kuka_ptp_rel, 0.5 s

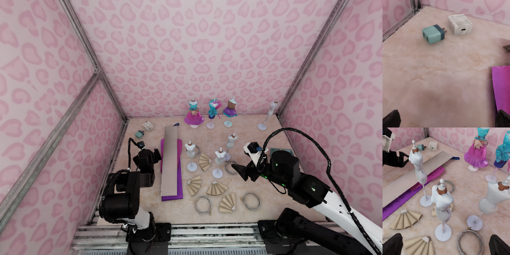R joints 41 44 46 -27 -2 -1, 221 -113 267, 67 60 -44, 67 -74 0, 85. L joints 2 90 24 38 -13 -11, 385 358 74, 84 26 -47, 34 -94 8, 93. Camera -105 90 878, 64 1 -77, -2 -100 -2

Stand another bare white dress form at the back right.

R: PTP_REL {A1 1.33, A2 -0.12, A3 0.10, A4 -0.18, A5 0.60, A6 0.31}
R: GRIP(85.4)
